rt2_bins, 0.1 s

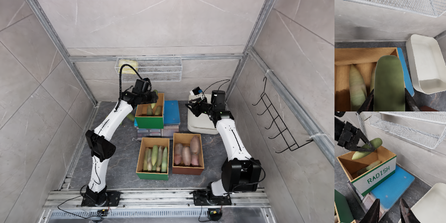R 425 -193 323, 64 67 -37, 72 -69 0, 30. L 516 15 285, 65 -38 -66, -19 -92 34, 37. Camera -109 -72 913, 63 1 -78, -1 -100 -2

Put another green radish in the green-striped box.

0 128 128 128 128 128 128 173 127 126 117 128 134 126 255
